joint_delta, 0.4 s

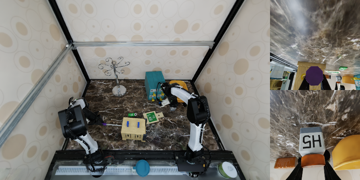R joints 17 118 93 -70 28 -71, 377 -270 82, 5 -47 -88, 100 0 5, 36. L joints 23 100 60 -73 27 -58, 218 318 70, -13 -56 -82, 99 -8 -10, 18. Camera -137 68 883, 65 0 -76, 0 -100 1

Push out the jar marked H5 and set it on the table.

R500513496472512501494 L500500500500499499482
